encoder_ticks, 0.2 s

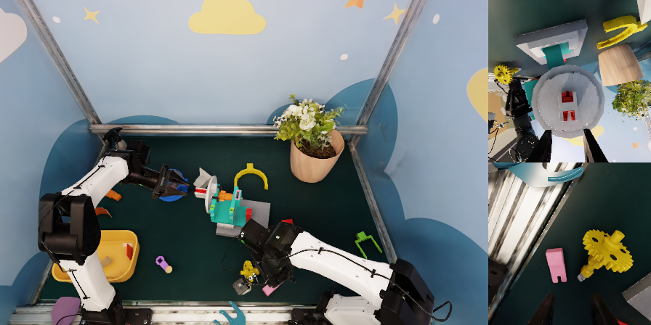R joints 55 72 51 -65 -3 -70, 114 -135 96, -1 7 -100, 83 56 3, 38. L joints -4 109 86 -61 61 -81, 360 133 176, -2 -88 -48, 96 -15 25, 32. Camera -117 -63 898, 63 0 -77, 0 -100 0
2670,2868,2623,1310,2015,1256,38,2001,3285,3027,1358,2747,1125,32

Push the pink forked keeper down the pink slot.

2683,2866,2586,1328,1999,1235,37,2001,3285,3027,1359,2747,1125,32
